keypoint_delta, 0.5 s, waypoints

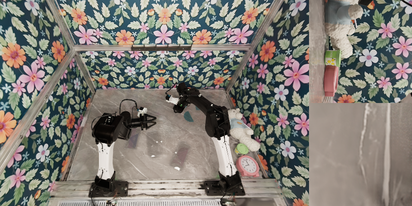R 158 844 614, -22 95 21, 50 -8 86, 44. L -5 775 474, 99 1 13, 0 -100 3, 51. Camera 902, 0 78 62, 100 1 0

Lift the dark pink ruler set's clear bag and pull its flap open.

R472457447525507489485501494 L500500500500504500500495500
